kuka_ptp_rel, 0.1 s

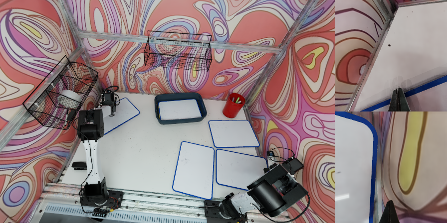R joints -56 86 38 -9 2 -60, 185 -592 33, 27 -47 -84, -2 -88 48, 0. L joints 9 138 95 0 -26 8, 579 478 19, 57 55 -61, 38 -83 -40, 0. Camera -116 -9 881, 63 3 -78, 8 -100 3

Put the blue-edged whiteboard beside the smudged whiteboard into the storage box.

R: PTP_REL {A1 0.03, A2 0.08, A3 0.08, A4 -0.06, A5 -0.03, A6 0.01}
